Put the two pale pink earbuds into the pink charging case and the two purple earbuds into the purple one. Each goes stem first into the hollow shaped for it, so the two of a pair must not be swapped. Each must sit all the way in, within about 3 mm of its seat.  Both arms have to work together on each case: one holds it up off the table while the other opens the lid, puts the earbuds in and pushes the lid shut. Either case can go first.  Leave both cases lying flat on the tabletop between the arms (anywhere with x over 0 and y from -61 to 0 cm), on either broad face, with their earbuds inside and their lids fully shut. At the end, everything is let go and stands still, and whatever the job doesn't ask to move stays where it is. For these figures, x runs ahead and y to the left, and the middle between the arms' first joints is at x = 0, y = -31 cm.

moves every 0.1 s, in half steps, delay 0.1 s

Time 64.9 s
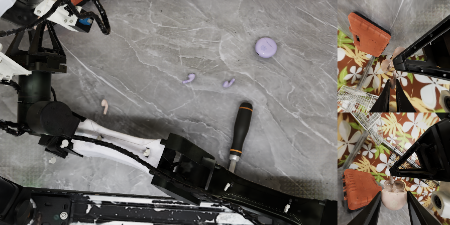C573 R444648344505470595580444478049 L436640348453581534464518408014

R480526503502506466490 L502522498471518488500
R484518503502504474490 L504520496475514490500
R488514503503504482490 L508518495483510493500
R490514503503502488490 L510514495488508495500
R492516503503502492490 L508510495490506497500
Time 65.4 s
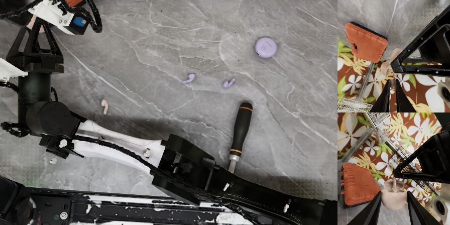C573 R442650344502470595571434477049 L435643348458586528460510409014

R492514503502502494490 L506510498490504497500
R494514502 L506510498492504497500
R496508500 L506510498492504497500
L506510498492504497500
L504508498492504499500
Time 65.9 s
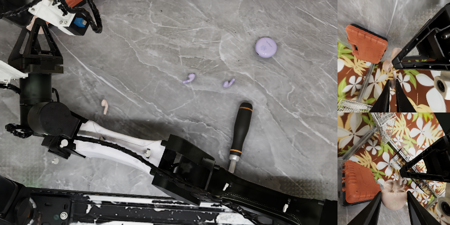C573 R441652344500469595568430477049 L436643348459587528459510409013

L502504498
hold
L500496500
L498496500
hold
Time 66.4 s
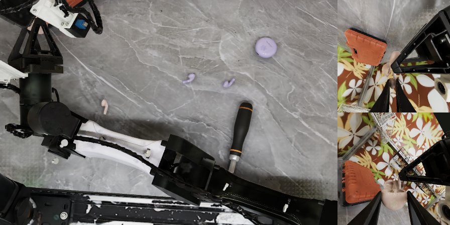C573 R441652344500469595568430477049 L437645347460588525457506410013

hold
R502498500500500502490 L496500498502496500500
L496502494502494498500
L496502494502494498500
L500504494
L501506492
L503510492
L507512489
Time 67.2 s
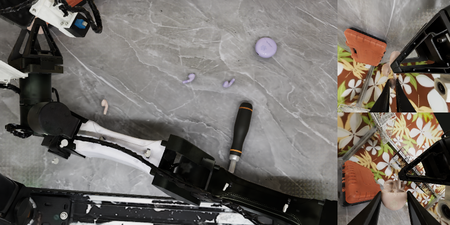C573 R441652344500469595568430477049 L436645347460588525458506410013

L509514491
L510512493500500500500
L512512493496506500500
L512514493490512503500
L510516493486516503500
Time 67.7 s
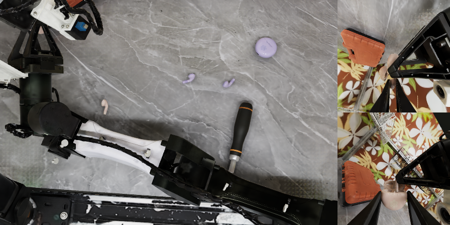C573 R442652344500469595568431477049 L436646346460589523459505409013

L510518493484516505500
L512518493484516505500
L512512495488510503500
L516508497494508500500
L514508497496506500500
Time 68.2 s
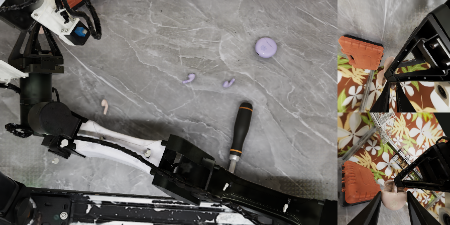C573 R442652344500469595569431477049 L437648346459589520453498412013

L512508497496504500500
L510508497
L510508497
L510508497
L510508497
L510508497
L510508497
L508506497
R498496498 L508506497
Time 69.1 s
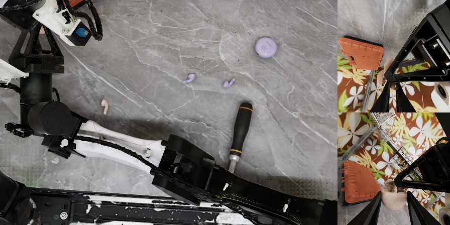C573 R442652344501469595569431477049 L437648346459589520452497413013

R496496498 L506506496
R496496498 L504506496
R498496500 L504504496
L500504498
L494498500
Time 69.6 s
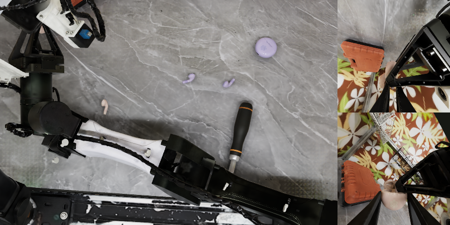C573 R442652345501469595569431477049 L439649345461590519450496413013

L492496501
L492496501
L492496501
L494498500
L494498500
L496498500
L498498500
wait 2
L498496500502500500514
L498496498502500500507
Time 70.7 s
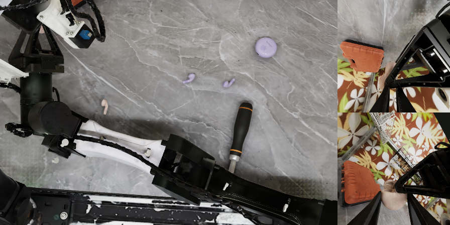C573 R442652345500469595569431477049 L439650345460590518450495413015

L498494500
L496492500
L488482501
L480474503
R492508501496498498490 L476466506505486492500
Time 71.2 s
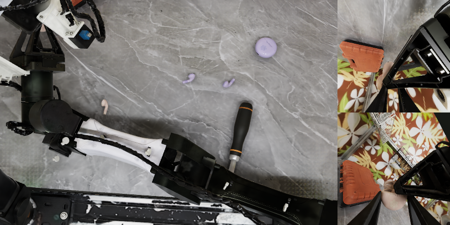C573 R442652345501469595568431477049 L439650345460590518450495413021

R488516503494498496490 L474460508511474483500
R488526505490496497490 L476462506514462477507
R486532505488496497490 L488474503514454471507
R494526500486490507490 L502482498512454467507
R506496496490486523490 L510486497512452465500
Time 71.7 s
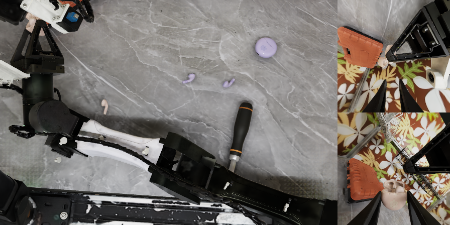C573 R440659346496473596566427482049 L433645347464592517465504406027

R527456488495484542490 L518494497510452465505
R539430483498482556490 L522498494510450465500
R551438478498482554490 L526502494510450465505
R559454478495484550490 L526504494508452467500
R567468477495484544490 L529512490506452470505
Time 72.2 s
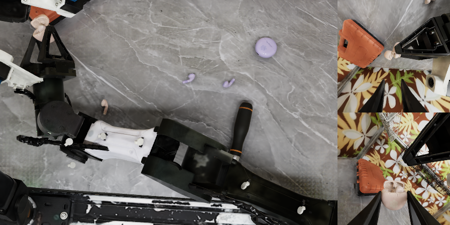C573 R444660344490479597576435494049 L435646345476596512493511401034

R572474475493486541490 L531516488506452472500
R580474474493486541490 L537520485506450472505
R584468472491488541490 L541520487508450473500
R588466472491488543490 L549524487506450474500
R592466472491490541490 L555528484506450476500
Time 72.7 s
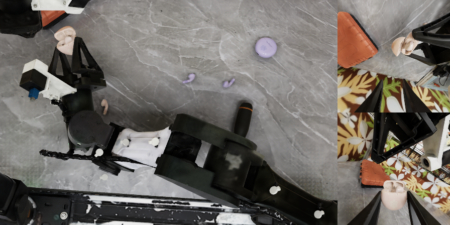C573 R457660337483484597585448506049 L438652341485599506522509403040

R594472473491490541490 L561534482504450478500
R594476473489492539490 L561538482502450478500
R592480474489492537490 L563540482503448480500
R590480474488492535490 L563542482501448482500
R588482474488494535490 L565544480501448484500
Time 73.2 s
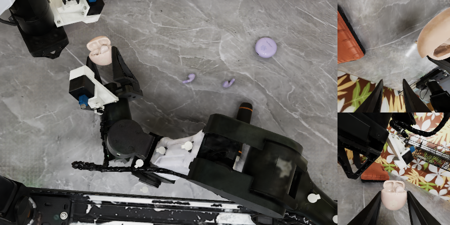C573 R474659331478489597592464516049 L446662334491600499548503413040

R587484476486494535490 L565544478499448486500
R581486478486496533490 L563546478497448488500
R577488481486496531490 L561546478495448490500
R569492483486496529490 L559550480494450494500
R565498483486498525490 L555556478490450499500
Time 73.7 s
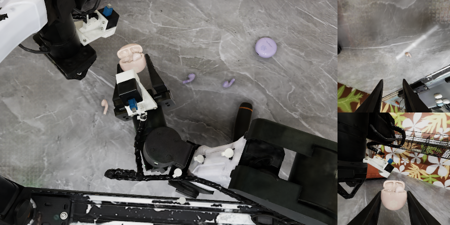C573 R488656326475493597596482523049 L456672326495600492570498429040

R557502486484498523490 L549560481488452503500
R549506489485498519490 L541558481486454505500
R538506493487500515490 L531542490490462503500
R532510496489502511490 L526534492492466505500
R530512496489502509490 L522530493492470505500
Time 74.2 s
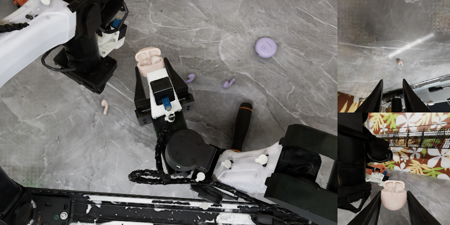C573 R496655324473497596596498527049 L462682321494599484585497448040

R530512496488502507490 L521532491490474507500
R530510496490504507490 L517530491490478505500
R526506498492504507490 L516526493490482505500
R526508498494504504490 L514522497492484505500
R526506498494504502490 L514524497492486507500
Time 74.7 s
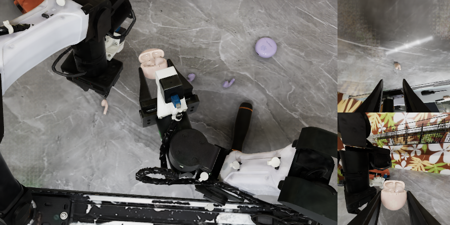C573 R497655323472499596596505528049 L464686320492597479591499459040

R526502498494504504490 L516522499492486507500
R524502500496504502490 L516516501494488504500
R524506500 L514506505498492500500
R524510500498506498490 L513500507
R522510498498506496490 L513498507
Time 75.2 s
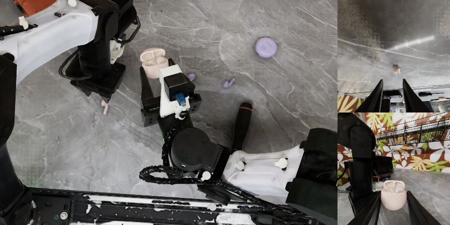C573 R498655323471500596595509529049 L464690318489596474593501464040

R522510498498506496490 L513498507
R520506501498506498490 L513498507
R514500501 L512500505
R508498501 L508502501
R506500502 L504504500
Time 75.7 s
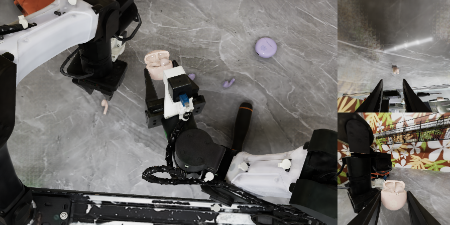C573 R500656323472501596596508528049 L465689319491596475594500465040

R504502500
hold
hold
hold
hold
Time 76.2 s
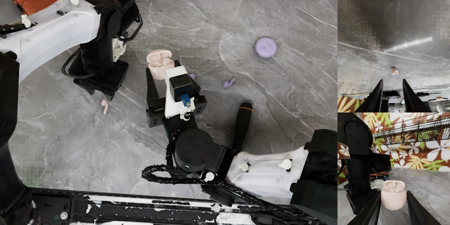C573 R500656323473501596596508526049 L466690319491596474594500465040

hold
L502508498500492502500
L502518494500486502500
L503528492500478500490
L503534488498476500490
L501530486498482500494
L499526490498488500500
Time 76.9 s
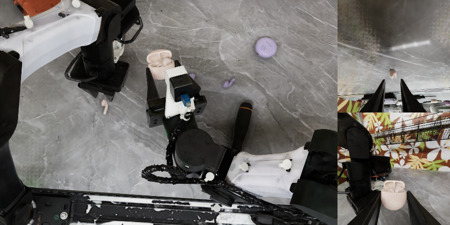C573 R500656323473501596596508526049 L467692319493596474597500474032

L498526494498494500500
L496528494
L495528492
L493526492
L493522492
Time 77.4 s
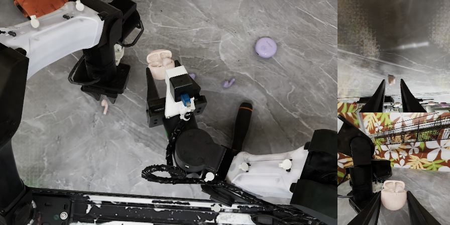C573 R500656323473501596596508526049 L467696319494596474597500477032

L493520492
L491516491
L491514491
L491512491
L491510491
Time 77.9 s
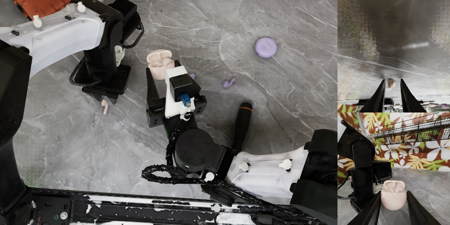C573 R500656323473501596596508526049 L468697319494596474597500477032

L491510491
L491510491
L493508490
L496506494
L498504496
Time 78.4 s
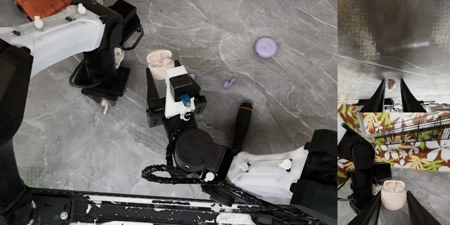C573 R500656323473501596596508526049 L467698318494596473597500477032

L498504496
L498504496
L498504496
L498504496
L498504496
L498504496
L498504496
L498504496
L498504496
L500502500500500502493
L500500502500500502493
L500500502500500502480
L498500504500500502483
L498500504500500502492
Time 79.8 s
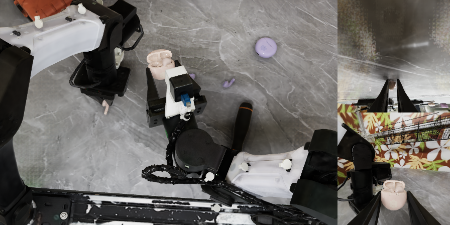C573 R500656323473501596596508526049 L467698318494596473597500478015

L498500504
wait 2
L498490504500500502505
L500480502
L500460502
L500440502
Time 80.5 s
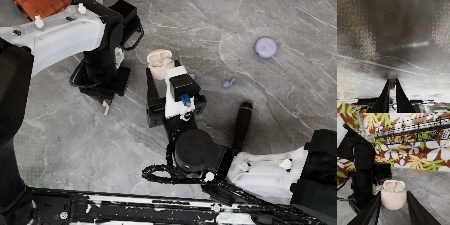C573 R500656323473501596596508526049 L467698318494596472598500478014

R500502500498498500490 L505428508513504489500
L509422509526508476500
R502502500496496500490 L517410513536512467500
R502500498496494500490 L525406516542514463500
R502498498496494502490 L538404525543516461500
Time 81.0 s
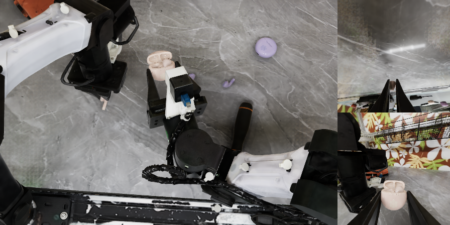C573 R501657323473503596596508527049 L468687318501598482597495476014

R502496498496494502490 L544406525541516461500
L535430520530514472500
R502496498498496502490 L537428519530512472500
R504496498500496504490 L544422521534514472500
R504496498 L541422519532514474500
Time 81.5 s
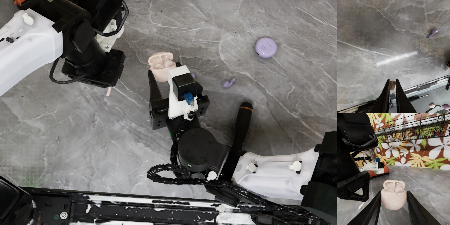C573 R501657323471505595595509529049 L472676322516599499594485470014

R504494500500496504490 L550408525538514471500
R502488500501494508490 L554402528540514469500
R504486500503494508490 L554404530540514471500
R504486498503494508490 L559392536544514467500
R502484498503494508490 L563384538548516465500
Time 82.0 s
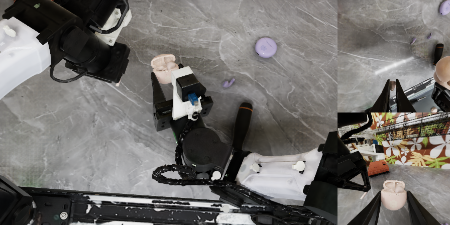C573 R503659322469506595595508531049 L478666324527596512590479463014

R500482498505494510490 L558392534544514467500
R500480498505494512490 L562386534548516467500
R502482498505494512490 L566380534552516464500
R500482498505494510490 L558390530548514467500
R500480498505492510490 L560384532552516464500
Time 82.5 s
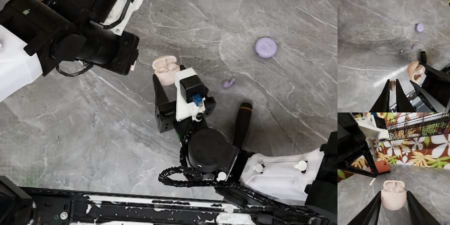C573 R503659322466506594594510534049 L487655328540588526585475454014

R500480498507492512490 L560378532558516462500
R500480498507490512490 L562384526562518462500
R500480498509490513490 L557394518563520460500
R498482500507490512490 L543420509558518466500
R498486500507492510490 L530434506552516470500
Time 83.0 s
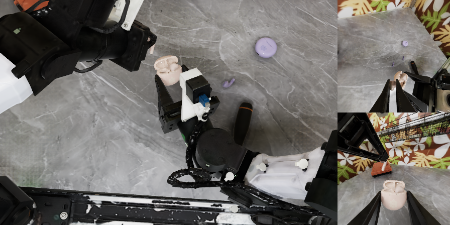C573 R504658322462503592592512538049 L495645330555573541577474441013

R496492500506494506490 L522446502542512475500
R498498500504494504490 L516450501537510479500
L514456497531508482500
L516458495529506484500
R496498500 L516460493525506484500
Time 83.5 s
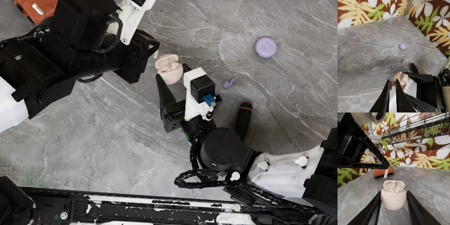C573 R504658322459501591590514540049 L497648329561565545573476436013

R496498500 L514452499525504484500
R496496500 L512454499523504484500
R498494500 L512458497521504487500
R498494500 L512462495519504487500
R498494500 L512464495517504489500
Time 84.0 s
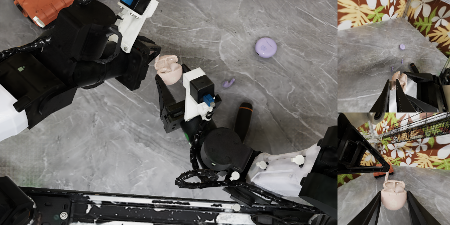C573 R504658322458501591590514541049 L497650328562562547572478434013

R498492500 L510466493515504489500
R500492500 L510470493515504489500
R500494500 L508466495515502489500
L508456501517502487500
L506452504517502487500
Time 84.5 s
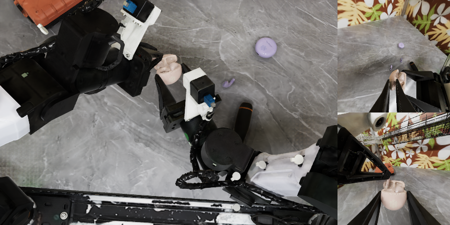C573 R504657322458499591590514542049 L498652326563563546571478433013

L506452504517502487500
L506452504517502487500
L506452504517502487500
L506456506515502489500
L506468506512502493500
L506486504506500498500
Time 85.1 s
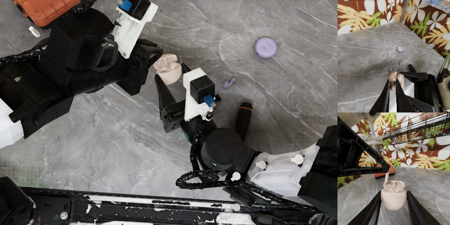C573 R504657322458499591590514542049 L498647326566557549570478432013

L504494502
L502496502
hold
hold
L504502502499502492500
L508508501497504486500
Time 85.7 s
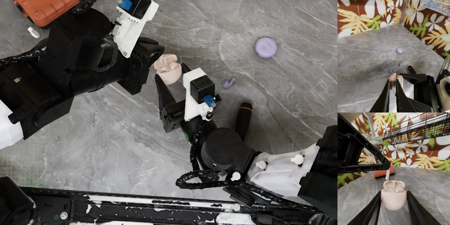C573 R504657322458499591590514542049 L499646326567556550569479431013

L508512501497504484500
L506520496495502488500
L504518494493500492500
L501516492494500494500
L501516492494500494500
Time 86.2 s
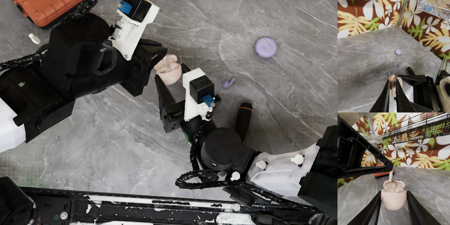C573 R504658322458500591590514542049 L500647326570552549567476430013

L499518492494500496500
L499514492494500496500
L500510494496500496500
L500508494496500496500
L499510492494500496500
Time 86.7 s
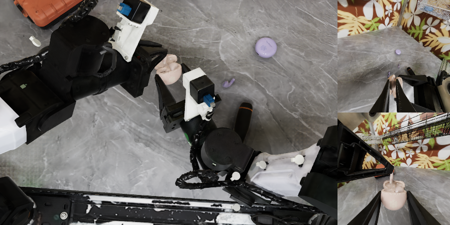C573 R504658322458500591590514542049 L500648326570551550567476430013

L499510492494500498500
L500508494
L500504494
L500502496
hold
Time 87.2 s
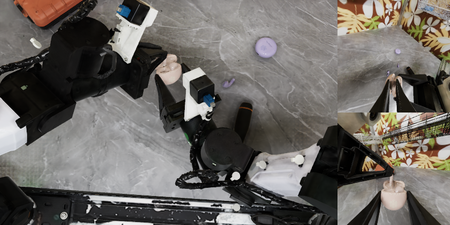C573 R504658322458500591590514542049 L500649326571551549567474431013

hold
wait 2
L500504496500502500500
L500508494502502502500
L499512492
L502508494
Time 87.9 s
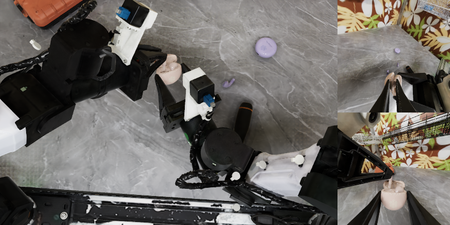C573 R504657322458500591590514542049 L500651325571552548567473430013

L504506496
L504504498
L504504498500498496500
L502504500493496492500
L504506500487494491500
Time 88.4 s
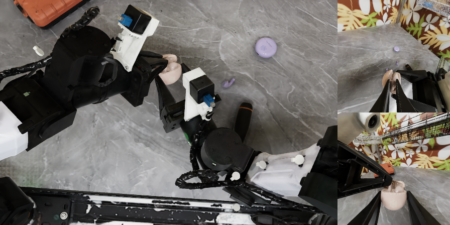C573 R504658322458500591590514542049 L501653323572552547566472430013

L506506498481496489500
L506512498481496491500
L506516496481498491500
L504518494486500495500
L503518492488502497500
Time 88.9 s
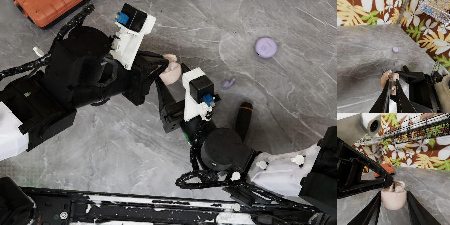C573 R503657322457500590590514542049 L501653323573551546567464435013

L503518492490504499500
L506518494492504501500
L504518494492504501500
L504518494492504503500
L504518494492504503500
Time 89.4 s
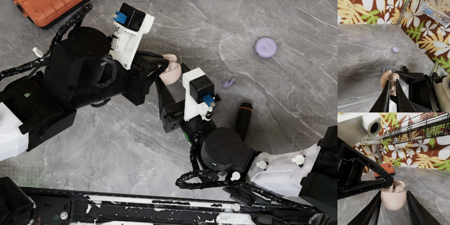C573 R503657322457500590590514542049 L501653323573551546567462436013

L504516494494504502500
L502512494
L500510496
L500508496
L498506498
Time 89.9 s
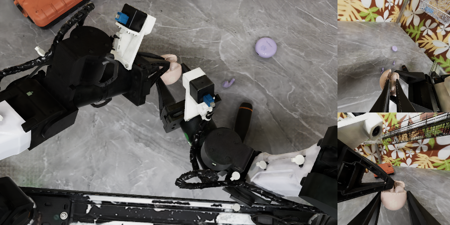C573 R504658322458500591590514542049 L502654322574552544566460436013

L498506498
hold
hold
hold
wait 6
L498498502502500500514
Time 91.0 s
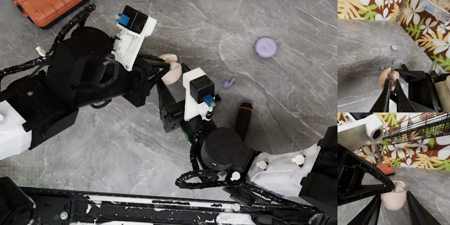C573 R504657322458500591590514542049 L502655322574552542565460436013

L500498500500500500507
L500496502
L498492504
L499482510
L499472514
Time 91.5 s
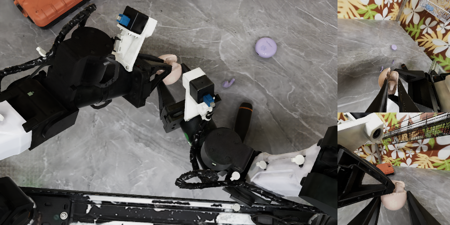C573 R504658322458500591590514542049 L502655321574553542565460436021

L499470520492506499505
L500468526482512495505
L498472530473518492509
L496480528469520492506
L494486526470522494509
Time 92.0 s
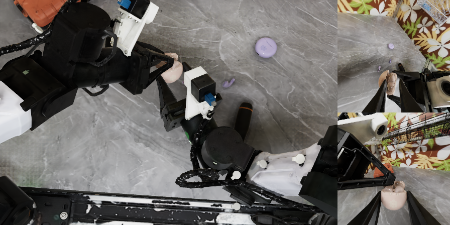C573 R504657322458499591590514541049 L503651323578555530559451436028

L490490529470520496506
R498504498 L501486508478520494500
R498504498 L508482497477524490505
R498504498 L508482495473526488505
R498504498 L506482506469526486508
